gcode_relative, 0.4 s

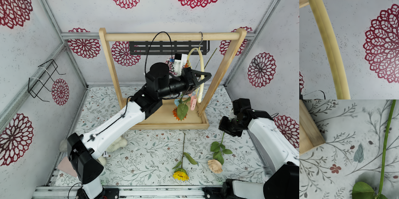R 284 -342 129, 29 -1 -96, -49 -86 -14, 30. L 310 -147 481, 22 -96 15, -39 5 92, 6. Camera -59 59 798, 64 -1 -77, -1 -100 0

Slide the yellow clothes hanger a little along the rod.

T1 G91 G1 X-8.1 Y-13.6 Z-14.6 A-0.9 B5.8 C-2.5 S30.0
T2 G91 G1 X0.0 Y-0.5 Z-0.6 A0.0 B0.0 C0.0 S0.0
